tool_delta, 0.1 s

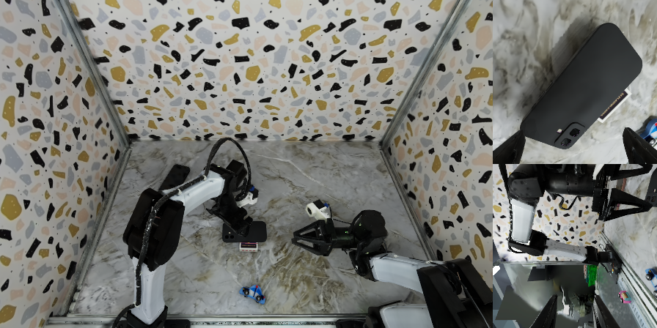R 149 691 333, -100 0 -1, 0 100 -2, 35. L -25 821 439, 22 97 -11, 66 -23 -71, 91. Camera 889, 1 76 65, 100 -1 0

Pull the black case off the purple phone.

R500500500500500500501 L504504496507494527502
